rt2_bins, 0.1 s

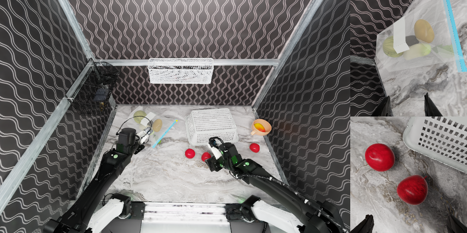R 245 -152 115, 54 33 -78, 52 -85 1, 84. L 311 255 219, 81 0 -59, -46 -63 -63, 40. Camera -97 38 884, 64 2 -77, 2 -100 -1

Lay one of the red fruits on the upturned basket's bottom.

0 130 128 121 128 128 128 27 128 128 128 128 128 128 146
